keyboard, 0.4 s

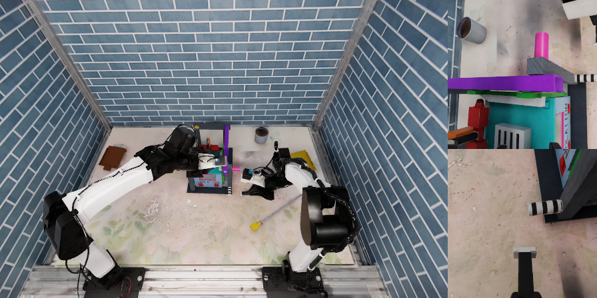R 99 788 410, -66 75 4, 13 6 99, 9. L -61 643 451, 55 72 43, 0 51 -86, 31. Camera 875, -1 78 63, 100 2 0

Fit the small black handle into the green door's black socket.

R> d3 r14 w31 i1 j4 x9
